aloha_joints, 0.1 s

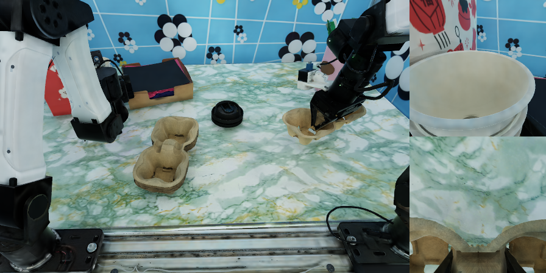R joints 6 88 51 -42 -5 -24, 284 -267 58, 17 9 -98, 48 -87 0, 48. L joints -12 127 36 89 -39 -1, 451 317 87, 89 45 -4, 45 -89 -1, 94. Camera -183 27 427, 75 0 -66, -2 -100 -1
[-0.201, 2.210, 0.630, 1.551, -0.681, -0.015, 1.00, 0.099, 1.528, 0.882, -0.739, -0.080, -0.418, 0.51]

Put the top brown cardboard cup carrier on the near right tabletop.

[-0.201, 2.210, 0.630, 1.551, -0.681, -0.015, 1.00, 0.098, 1.533, 0.875, -0.739, -0.090, -0.424, 0.44]
